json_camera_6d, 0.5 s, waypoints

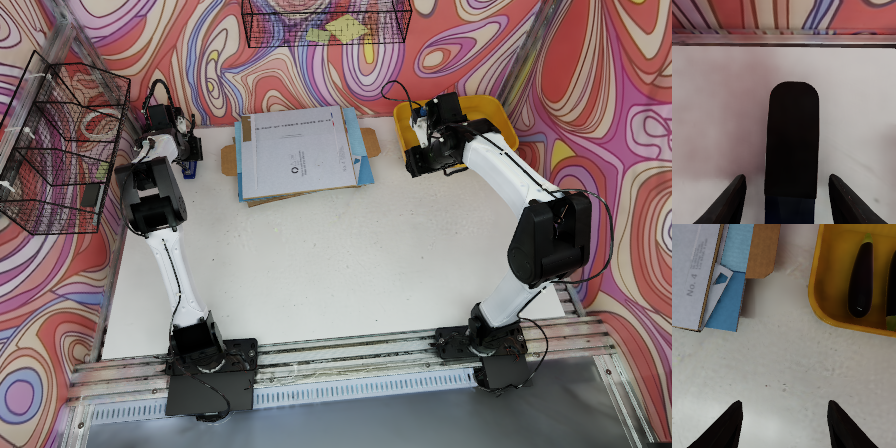R 207 -147 940, -16 5 99, 95 -27 16, 59. L -440 -213 1145, -11 -9 99, 99 -10 10, 56. Camera 918, 0 -50 -87
{"right": {"position": [0.207, -0.147, 0.940], "rotation": [-0.279, -0.960, 0.003, 0.947, -0.275, 0.164], "gripper": 0.059}, "left": {"position": [-0.440, -0.213, 1.145], "rotation": [-0.095, -0.990, -0.101, 0.990, -0.105, 0.097], "gripper": 0.056}}

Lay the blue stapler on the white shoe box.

{"right": {"position": [0.207, -0.147, 0.940], "rotation": [-0.279, -0.960, 0.003, 0.947, -0.275, 0.164], "gripper": 0.060}, "left": {"position": [-0.441, -0.214, 1.145], "rotation": [-0.096, -0.990, -0.107, 0.990, -0.106, 0.092], "gripper": 0.029}}
